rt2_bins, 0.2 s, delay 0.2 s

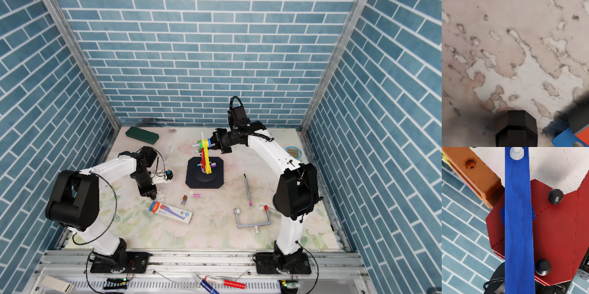R 385 -16 242, 17 78 -60, -81 -24 -54, 14. L 272 245 50, 0 0 -100, -88 -47 0, 32. Camera -151 -63 861, 65 -1 -76, 0 -100 1

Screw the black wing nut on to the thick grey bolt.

0 128 128 128 128 128 128 255 127 128 129 128 130 126 255
